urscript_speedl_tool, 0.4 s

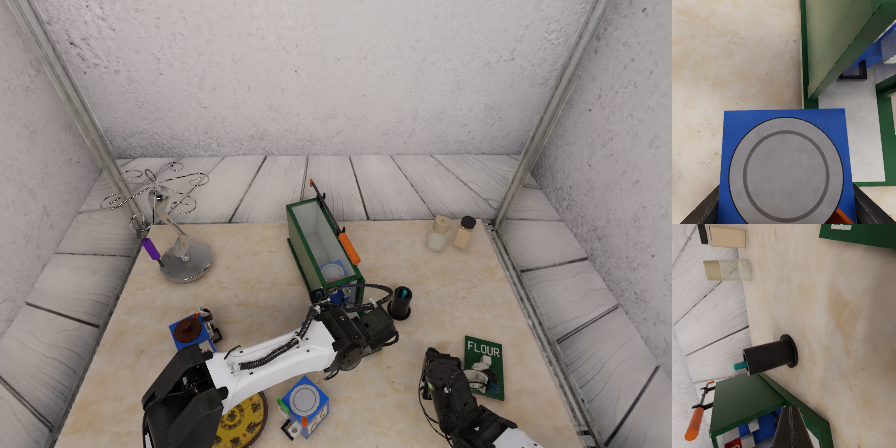R 232 778 352, 5 46 89, -5 89 -46, 0. L -9 752 365, -21 83 52, 93 0 38, 70. Camera 863, 1 72 69, 100 -2 0

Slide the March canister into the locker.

speedl(in_tool([0.000, 0.000, 0.000, 0.00, 0.00, 0.00]), a=5) # right
rq_move(255) # right
speedl(in_tool([-0.002, 0.161, 0.018, -0.01, 0.00, 0.02]), a=5) # left
rq_move(176) # left
